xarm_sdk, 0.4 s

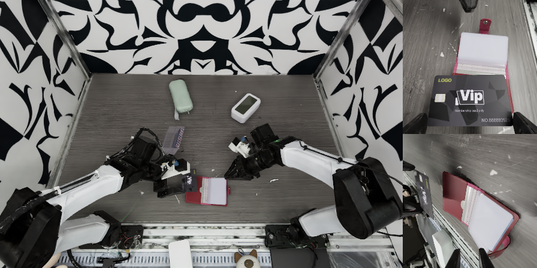R 186 -88 81, -16 72 -67, 13 -66 -74, 18. L 176 82 78, 4 -75 -67, -100 -6 0, 84. Camera -93 18 839, 51 -1 -86, 0 -100 1
right.set_servo_cartesian([185.7, -87.9, 80.8, -132.4, 0.5, 11.8])
right.set_gripper_position(165)
left.set_servo_cartesian([175.8, 81.6, 78.3, 179.6, -48.3, -86.3])
left.set_gripper_position(787)

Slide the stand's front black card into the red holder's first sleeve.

right.set_servo_cartesian([183.2, -81.7, 65.0, -132.4, 0.5, 10.7])
right.set_gripper_position(168)
left.set_servo_cartesian([174.2, 72.6, 70.2, 179.2, -48.0, -86.4])
left.set_gripper_position(750)
